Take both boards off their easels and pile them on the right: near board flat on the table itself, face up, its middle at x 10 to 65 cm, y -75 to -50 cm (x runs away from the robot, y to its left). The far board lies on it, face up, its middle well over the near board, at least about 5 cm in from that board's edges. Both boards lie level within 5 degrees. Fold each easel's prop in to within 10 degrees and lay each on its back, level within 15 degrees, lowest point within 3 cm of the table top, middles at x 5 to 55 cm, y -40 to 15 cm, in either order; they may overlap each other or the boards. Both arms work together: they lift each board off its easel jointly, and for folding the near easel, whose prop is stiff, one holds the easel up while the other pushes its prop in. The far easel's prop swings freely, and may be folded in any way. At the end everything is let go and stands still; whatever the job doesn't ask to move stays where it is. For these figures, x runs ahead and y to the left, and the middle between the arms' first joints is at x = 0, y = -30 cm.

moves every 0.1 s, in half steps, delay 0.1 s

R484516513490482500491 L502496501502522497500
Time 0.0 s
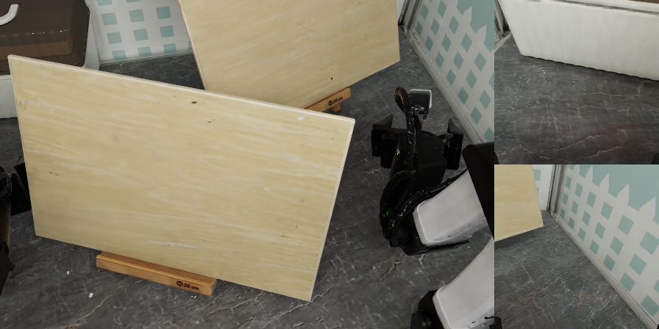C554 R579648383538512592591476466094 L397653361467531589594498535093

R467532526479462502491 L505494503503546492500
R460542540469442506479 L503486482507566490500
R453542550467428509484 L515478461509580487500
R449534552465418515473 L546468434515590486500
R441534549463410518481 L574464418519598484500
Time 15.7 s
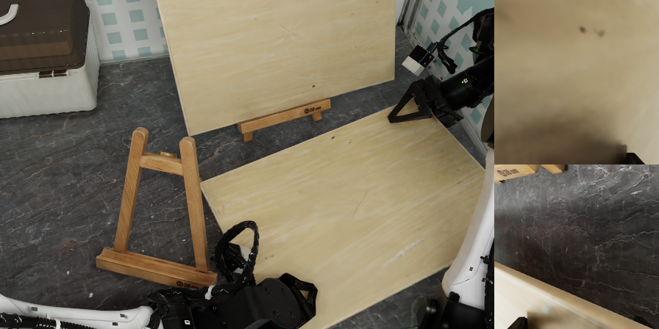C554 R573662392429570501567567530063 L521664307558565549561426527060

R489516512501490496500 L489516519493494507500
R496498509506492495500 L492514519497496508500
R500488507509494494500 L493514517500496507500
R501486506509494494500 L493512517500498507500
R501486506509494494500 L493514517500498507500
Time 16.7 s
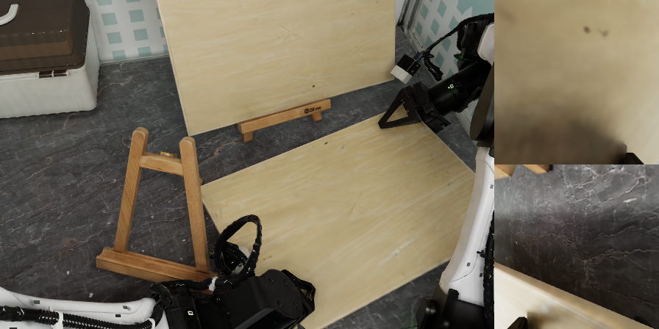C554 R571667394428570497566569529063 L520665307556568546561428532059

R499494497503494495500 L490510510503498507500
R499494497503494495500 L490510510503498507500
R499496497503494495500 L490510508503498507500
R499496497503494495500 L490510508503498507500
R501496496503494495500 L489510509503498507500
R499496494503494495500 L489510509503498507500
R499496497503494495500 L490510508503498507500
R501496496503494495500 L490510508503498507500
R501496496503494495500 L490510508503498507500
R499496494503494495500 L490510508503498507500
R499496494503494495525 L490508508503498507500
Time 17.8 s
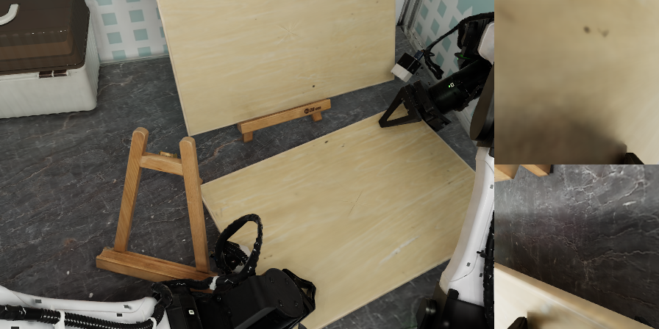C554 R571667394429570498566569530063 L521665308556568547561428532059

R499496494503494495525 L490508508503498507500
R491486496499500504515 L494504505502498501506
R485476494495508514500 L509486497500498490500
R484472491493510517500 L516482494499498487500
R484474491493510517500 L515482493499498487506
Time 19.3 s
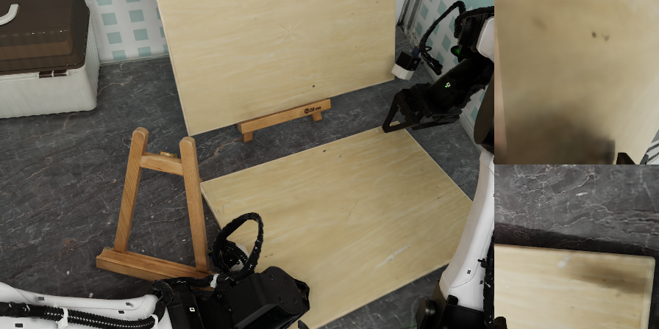C554 R577668395452588506581541541088 L519667309554570547563430533058

R489472519510502502495 L483514493492502522522
R451476507510502517495 L467530484482502544500
R410484489507500529492 L467526484476502552500
R382492481505498538492 L474520485475502551500
R369494482508496542492 L468528483477502547500
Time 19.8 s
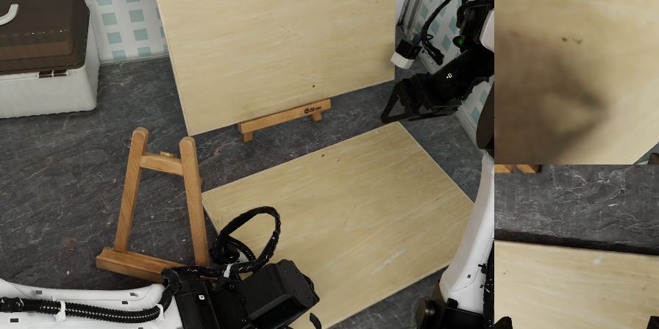C554 R571660393447584509578545543079 L517667308543580542572441537088

R369490485510496541492 L460536480479500544500
R375486487512496542492 L451536476481500538500
R375484487512494542492 L449530475484500533500
R375482487513492545492 L451512473487502530500
R374482486513492545492 L457488478486502527500
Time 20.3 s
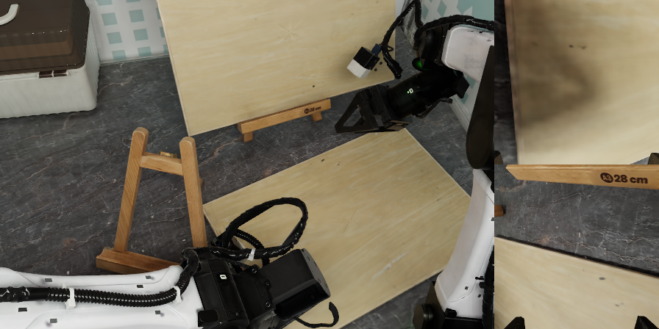C554 R545655383428569505562562548065 L513667306529589536580457541088

R375478484513490545492 L455464491508530535500
R376474482514488546492 L446448501526560543500
R374468481515484549492 L422444507539582556495
R376466480514480551492 L409444512547592566495
R376462475514476551492 L398452510550594576493
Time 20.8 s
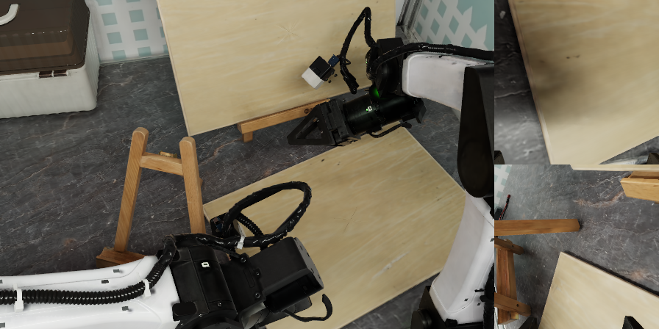C554 R520650372413548498539574555050 L507656307526588540592465517085

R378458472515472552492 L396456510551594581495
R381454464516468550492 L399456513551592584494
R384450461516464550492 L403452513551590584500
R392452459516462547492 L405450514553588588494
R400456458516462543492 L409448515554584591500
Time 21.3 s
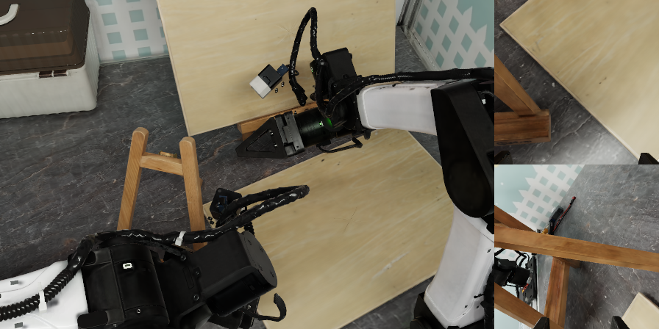C554 R496643361405524480507579561036 L493642310522580556592502461075

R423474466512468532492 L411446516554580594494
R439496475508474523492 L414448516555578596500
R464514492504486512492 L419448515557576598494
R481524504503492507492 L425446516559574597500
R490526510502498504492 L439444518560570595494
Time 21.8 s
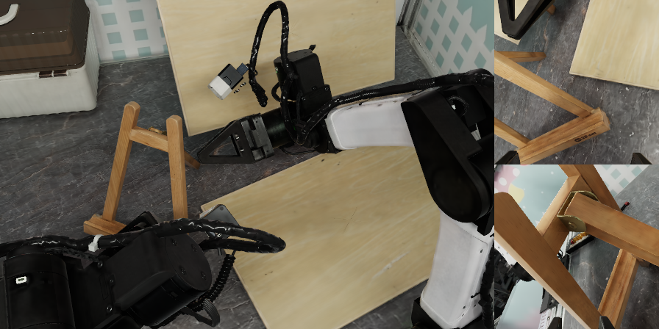C554 R484635353407510464483575564021 L478627313521566572554554436066

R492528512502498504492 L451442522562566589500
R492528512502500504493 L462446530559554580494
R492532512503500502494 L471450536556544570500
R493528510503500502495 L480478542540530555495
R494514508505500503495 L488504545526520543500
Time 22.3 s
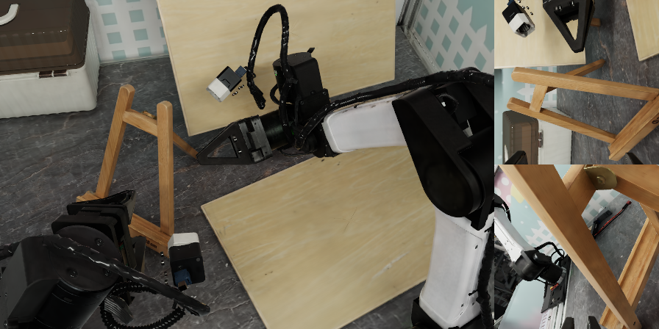C554 R483638353408509463482576562007 L468615317524546586505587452058

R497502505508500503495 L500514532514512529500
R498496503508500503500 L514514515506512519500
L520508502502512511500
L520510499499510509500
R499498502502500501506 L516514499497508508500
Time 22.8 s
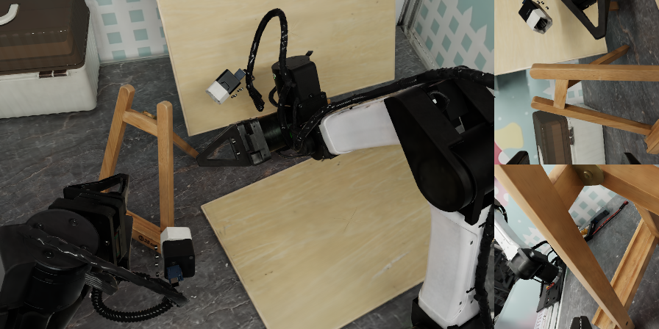C554 R483639354408508463481575564000 L465614322521541589492591460056

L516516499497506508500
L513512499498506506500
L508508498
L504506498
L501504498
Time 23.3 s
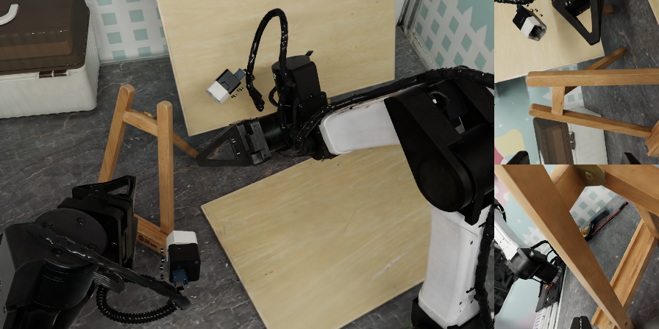C554 R483639354408508463481574564000 L467615322523542588488591460056

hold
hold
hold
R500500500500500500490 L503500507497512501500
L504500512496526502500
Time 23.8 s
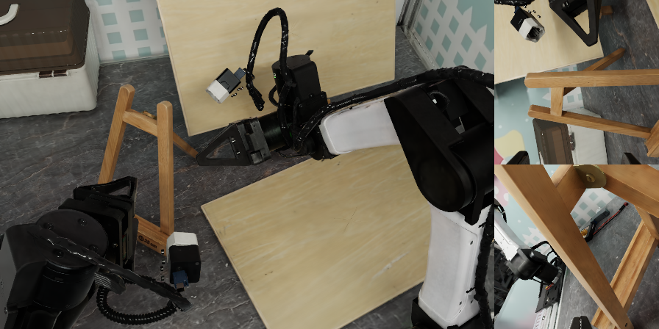C554 R483639354408508463481574564000 L467616322523542588487591460056

L493494527497534501500
L483486535500538500500
L483480542504538498500
L486482544507540497500
L487486554507536497500
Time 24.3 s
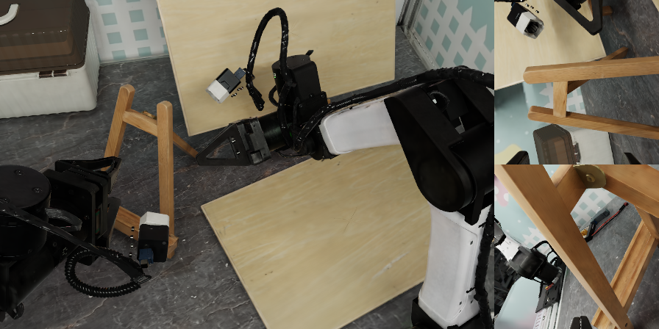C554 R483639354408508463481574564000 L461616330531544584483590459056

L485490567509532497500
L495500574508526498500
L505508577507520497500
L518502561508516496500
L519490550511512495500
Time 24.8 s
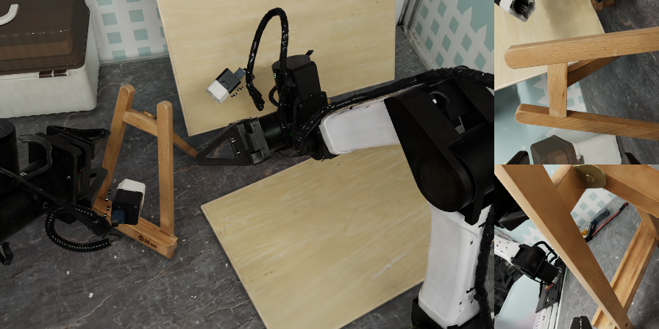C554 R483639354408508463481574564000 L455621346540546579478589459056

L522480549513508495500
L523482555513504495500
L533496569511502495500
L540502579508502496500
L537498569508500496500
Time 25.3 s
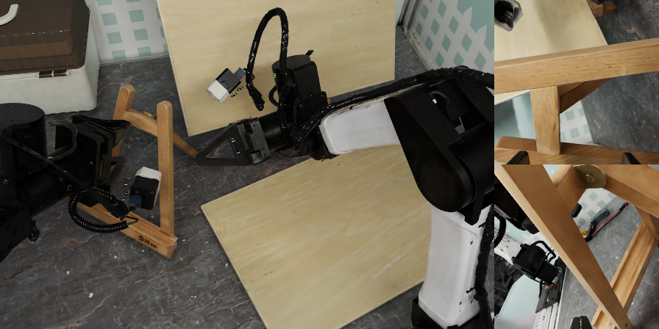C554 R483639354408508463481574564000 L459627355543546578477589460056

L530492552508500496500
L514480529508498496500
L506476519505498496500
L503476514503498495500
L502476511503498495500
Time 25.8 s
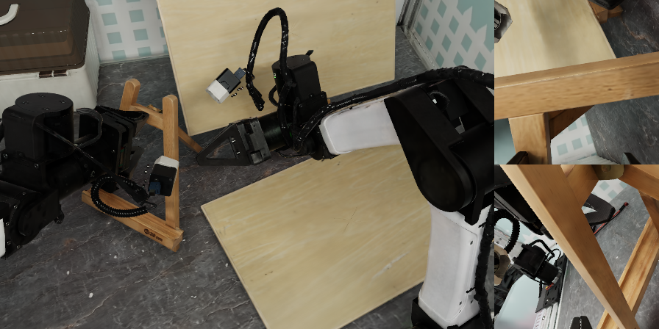C554 R483639354408508463481574564000 L463630362544546578476589461056

L502480511502498497460
L502480511502498497460
L500482510502498497462
L499492504499498497483
hold
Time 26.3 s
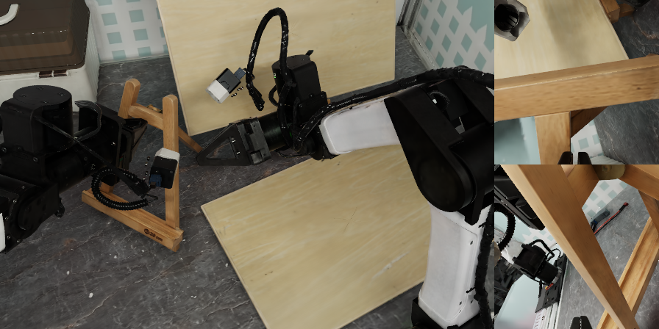C554 R483639354408508463481574564000 L464627363544543579477590463002

hold
hold
hold
R491496516498504499500 L493500483496502502500
R483492532499508497500 L486498464491506503500
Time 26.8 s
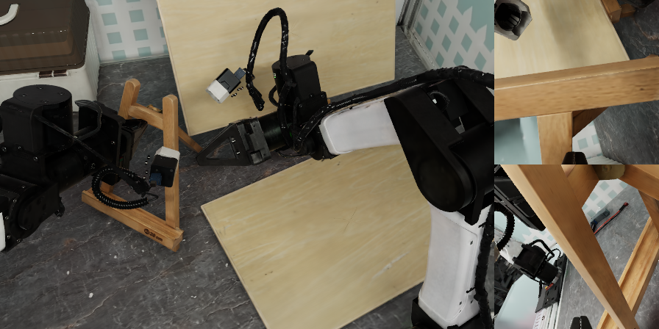C554 R483639354408508463481574564000 L464627363544544578478590462000

R467488555501514498500 L473482437491508503500
R456486574501520498500 L462462415493512503500
R448492576503524499500 L454456405497512501500
R444494573502524501500 L455468400494514501500
R439506550502522504500 L458486403493514503500
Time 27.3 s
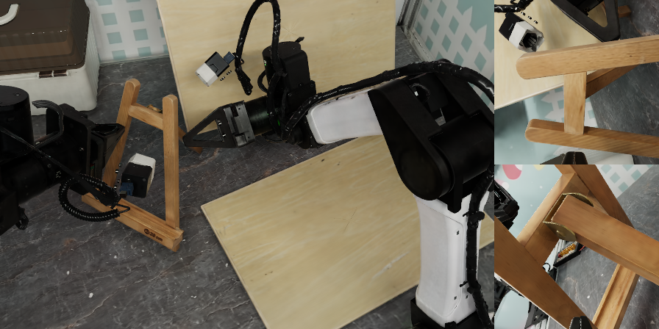C554 R477637363406509468484574566000 L458619354545544578479590462000

R434518532504520505500 L460498404492512504500
R439530507504516505500 L469504422495510504500
R445534491504514505500 L476508440498506503500
R453536477505514506500 L488520465495506504500
R455546464504514505500 L496530478492506504500
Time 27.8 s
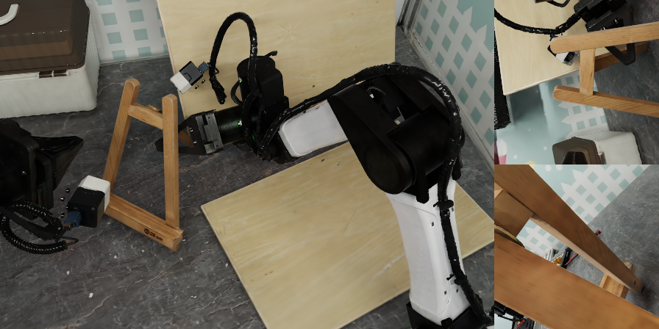C554 R465643365404508473488574566000 L449608340548539579479592466000

R454556451501512503500 L501532488492506504500
R452556447499512502500 L502528490493506503500
R451546444501514503500 L501526491496506502500
R450542436499512502500 L501524491496504502500
R448536428496510499500 L500520493
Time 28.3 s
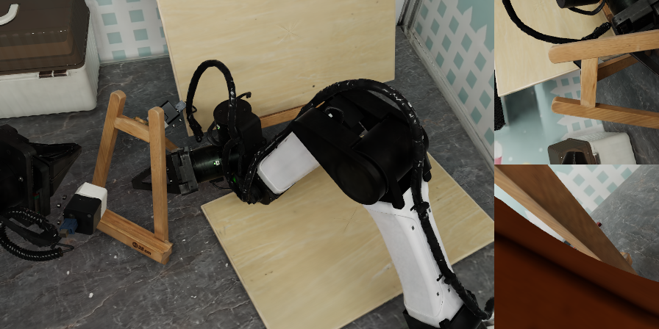C554 R454654352404508475489573568000 L449611338548542577479591464000

R449530426496510499500 L502508494
R455520435497510498500 L501500496
R463514445497510498500
R467506453497510498500
R470500455496510499500
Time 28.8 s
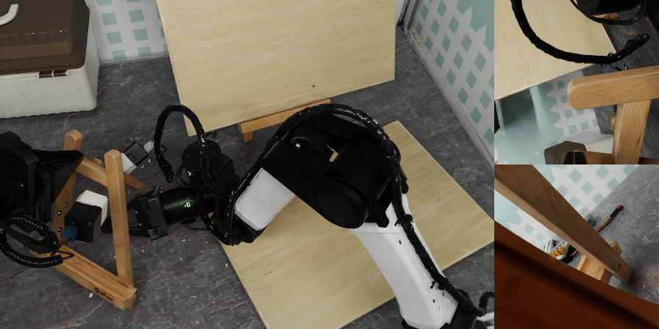C554 R444658335404509473488573567000 L449612337549542576477591464000

R477496460496508499500
R482490463497506501500
R491490482497506501500
R499488497499506502500
R503488507499508502500
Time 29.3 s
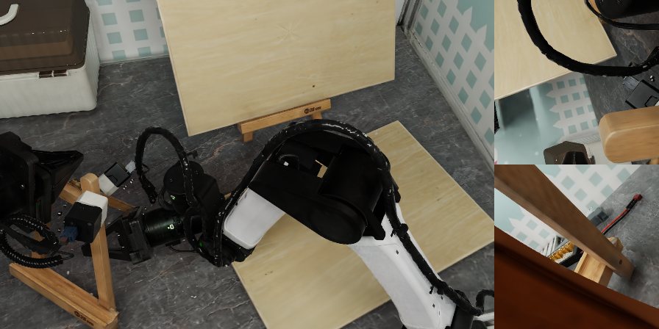C554 R439658326404510473488573567000 L449612337549542576477591464000

R504488508499506502500
R504488508499508502500
R504488508499506502500
R503486507499506502500
R501482506
R499480504
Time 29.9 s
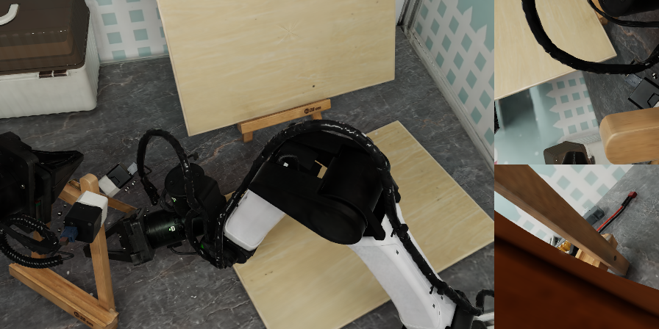C554 R440659326404511474491574566000 L449612337549542576477591464000

R501484503
R499490502
hold
hold
hold
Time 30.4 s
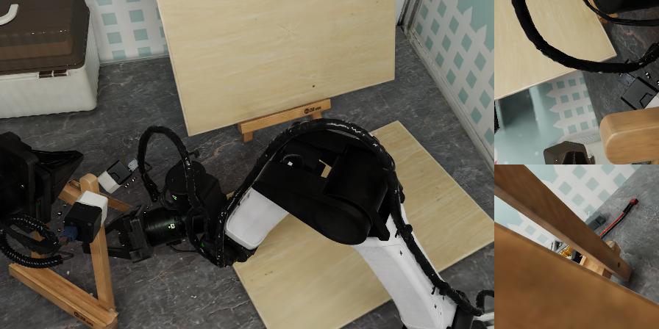C554 R440657327404510476491574566000 L449612337549542576477591464000

R519500496 L496494495500502500500
R537502492500498500500 L491488489500504500500
R570496500501494498500 L483484471501506498500
R589482515502490501500 L481478458504508498500
R595472546502490501500 L480486445507510497514
R587468560502490501500 L483502440506510499514
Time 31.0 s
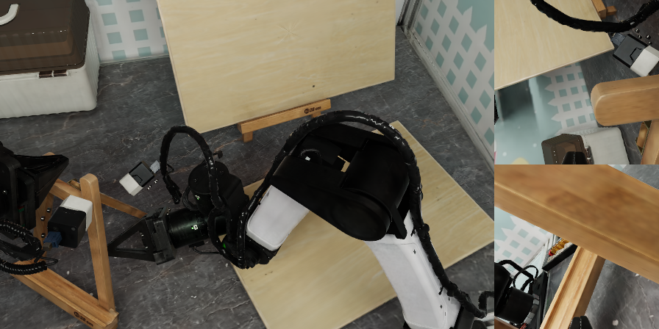C554 R450657327404512475492576565000 L444611334548541577479591464001

R564472573500492500500 L484528438500510500532
R545482580495492497500 L486544439497510501521
R512488584496492495500 L487548445497508501528
R487484589497494498500 L489548449497508501517
R475492575499494497500 L492538458498506499510
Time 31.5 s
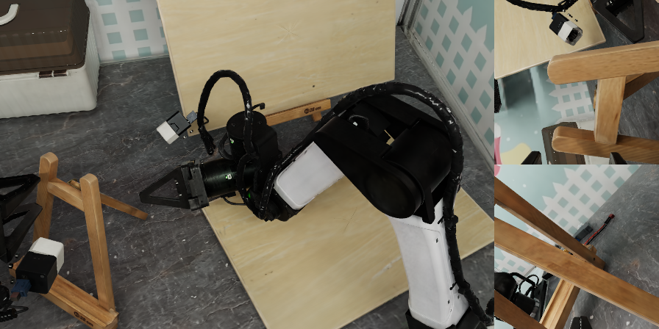C554 R460647346403508478491574567000 L438615324547538579480592467045

R476514563498496496500 L493528468500502500500
R487536537494496491500 L500518478
R495544518492496490500 L507508486500506500500
R500542507491496492500 L508504491498508499500
R501538506493496493500 L509502494498506499500
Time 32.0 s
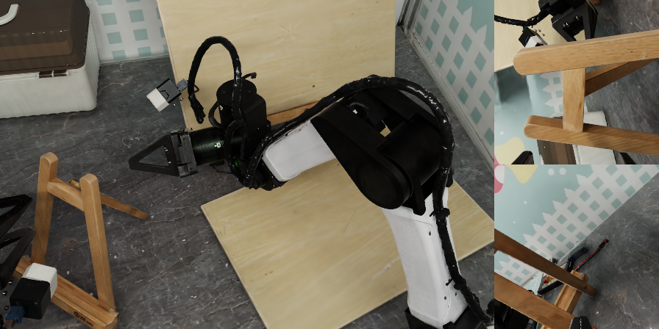C554 R456643355403506478489572569000 L435619319546538580480592467051

R501536506495496494500 L507502493
R501534506495496494500 L509502494
R501530506495496494500 L508502496
R502518504 L505500496
R501504503 L504500498
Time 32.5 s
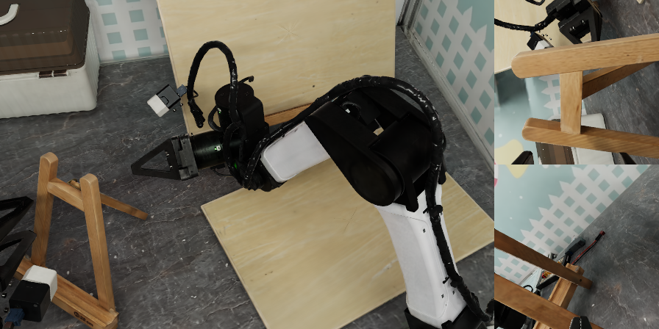C554 R456647356403508476490574566000 L436620319547539580480592467051

hold
hold
hold
hold
L501496527506492502500
L503494556512484504500
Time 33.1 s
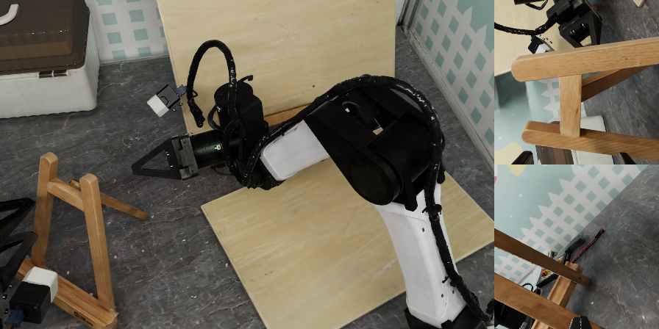C554 R456647356404509475490574566000 L436620319548539579480592467051

L519508571510488502500
L525522583506488499500
L518524569501488498500
L508516552501488498500
L496496534506488499500
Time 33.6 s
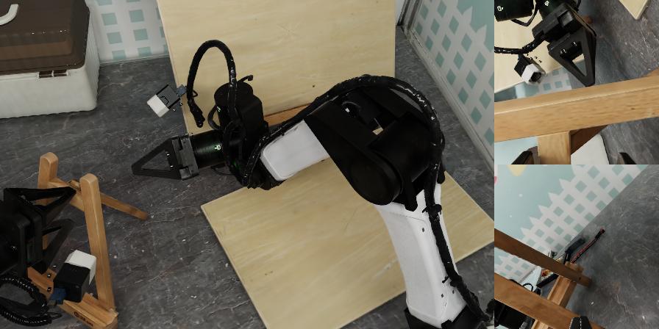C554 R456647356404509475490574566000 L445627327551542576477591466051

L488486524508488498500
L489488516507490497500
L491490513504492498500
L492494512504492498460
L492494512503492499460
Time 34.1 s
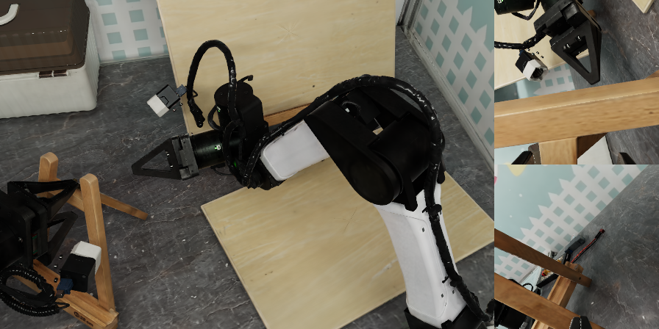C554 R456647356404509475490574566000 L445626330549540577477592467051

L493496510503494499467
L493508503497496501482
L496506502497498501482
L497506501499498502482
L498500496494502501490
L498492492489504502490
L498466489486506503490
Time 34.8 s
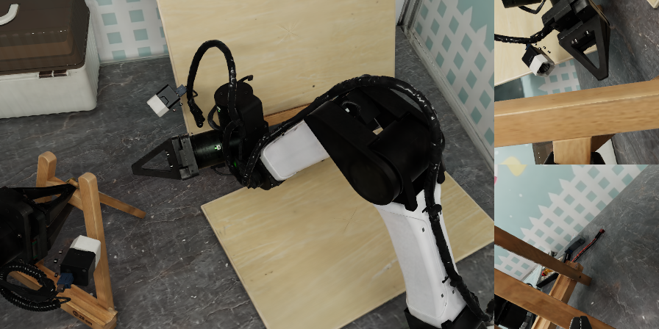C554 R456647356404509475490574566000 L444625331548538579479592468018

L495442489488508504490
L496420495497508501490
L498402499508508498490
L507418497514510497490
L509438494514510497490
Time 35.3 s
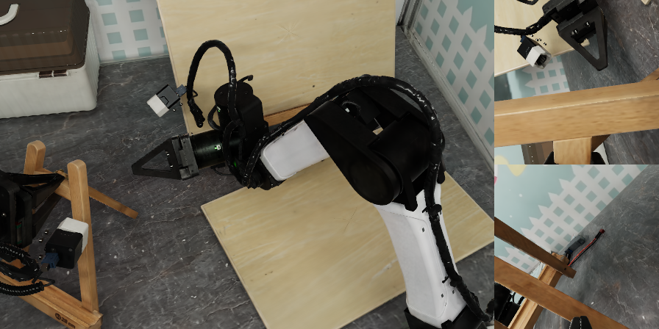C554 R456647356404509475490574566000 L441619332545547575478588458018

L510454492513510499490
L509456494513508499490
L509452497516508499490
L508450498517508497490
L508452498517508497490
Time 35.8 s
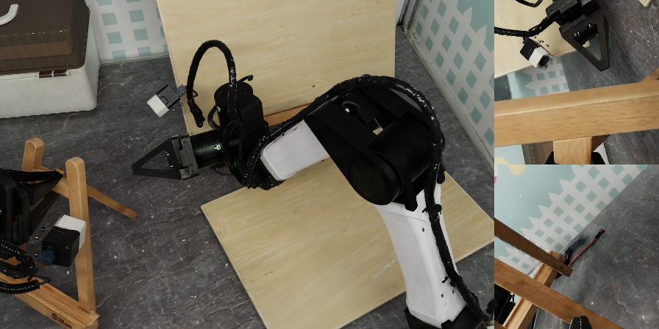C554 R456647356404509475490574566000 L442618331546548575478588457018

L506464499514506497490
L504478501508504498490
L502490504
L499496504
L498498503
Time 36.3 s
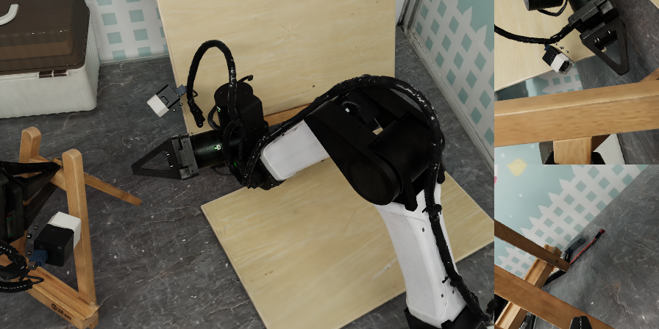C554 R456647356404509475490574566000 L443613331550543576477590464018

hold
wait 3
R486510493502502501500
R472520488
R463530472502504501500
R459532457
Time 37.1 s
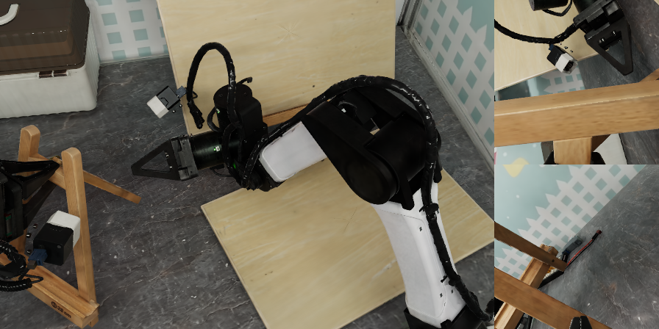C554 R455649357403509476491574566000 L443612331550542576478591464018

R462528447
R467528446
R475532449498500499500
R478534448497498498500
R485524458
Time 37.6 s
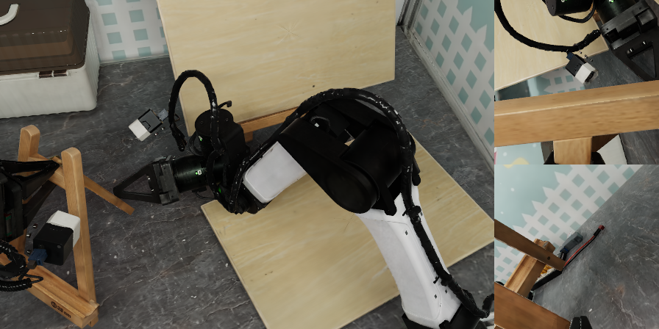C554 R448654349403509476490573567000 L443612331550542576478591464018

R493518471
R500512483
R501512484
R501512484
R501512484
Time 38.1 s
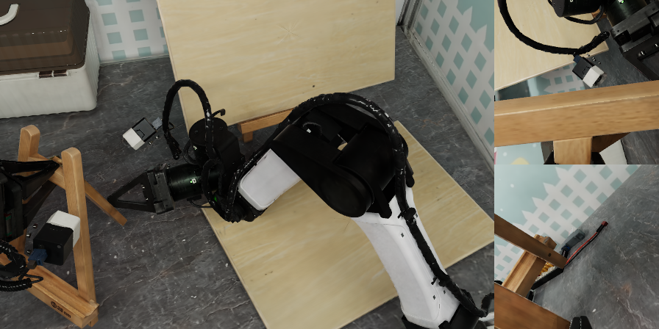C554 R446655346403509476490574567000 L443612331550542576478591464018

R500510486
R501508488
R500504493
R501502496
hold
